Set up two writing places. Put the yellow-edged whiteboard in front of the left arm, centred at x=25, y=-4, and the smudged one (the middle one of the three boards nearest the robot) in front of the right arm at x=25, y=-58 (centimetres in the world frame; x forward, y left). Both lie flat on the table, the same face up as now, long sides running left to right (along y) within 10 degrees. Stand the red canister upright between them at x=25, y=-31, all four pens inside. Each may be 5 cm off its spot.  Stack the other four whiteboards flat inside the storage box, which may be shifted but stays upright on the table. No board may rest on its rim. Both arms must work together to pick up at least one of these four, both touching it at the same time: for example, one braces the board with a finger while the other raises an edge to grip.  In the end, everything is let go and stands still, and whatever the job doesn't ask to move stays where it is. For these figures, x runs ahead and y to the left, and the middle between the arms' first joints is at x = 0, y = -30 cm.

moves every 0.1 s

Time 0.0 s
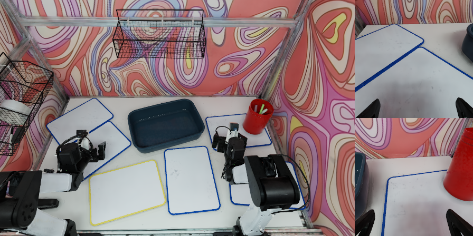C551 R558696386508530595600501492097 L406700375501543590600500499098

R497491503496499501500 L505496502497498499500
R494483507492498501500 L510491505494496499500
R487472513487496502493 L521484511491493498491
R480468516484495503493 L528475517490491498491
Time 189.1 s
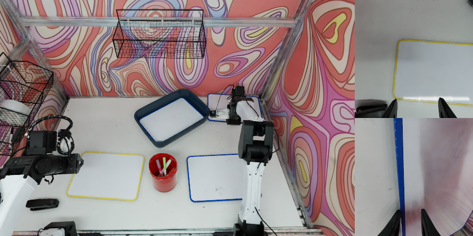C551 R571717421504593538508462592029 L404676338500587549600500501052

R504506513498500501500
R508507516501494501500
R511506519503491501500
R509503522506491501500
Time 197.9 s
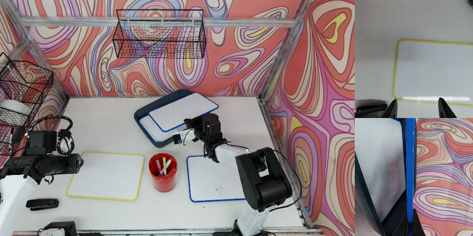C551 R509682395449534579481406528006 L404676338500587549600500501052

R485474496510497506495
R486476497509497506495
R486478497508497506495
R486481497507497505495
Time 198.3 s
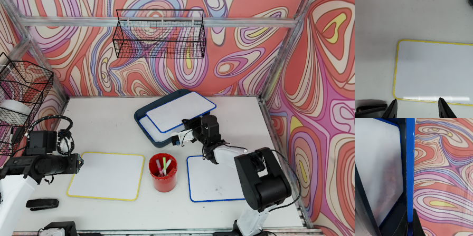C551 R506681394447532578481405526006 L404676338500587549600500501052

R486483496506497505495
R485483496506497505495
R486483496506497505495
R488481497506497505495
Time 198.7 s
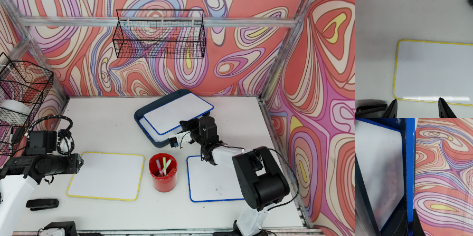C551 R504682393445532577481405526006 L404676338500587549600500501052

R491480498507498506495
R493478499507498506495
R493479499506499505495
R493478500506499505495
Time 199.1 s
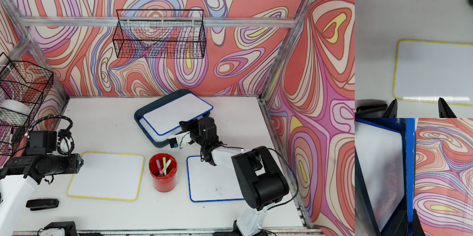C551 R503683392444532577481405525006 L404676338500587549600500501052

R493478500506499505495
R494479500506499505495
R496482500505499504495
R498486500504500503495
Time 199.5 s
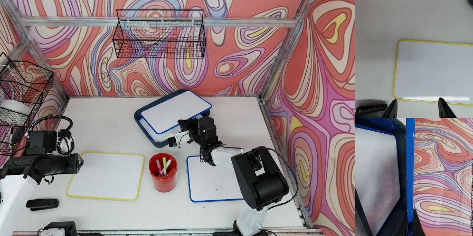C551 R502680393443527577484404522006 L404676338500587549600500501052

R500490500
R500492499
R500494499
R501496499
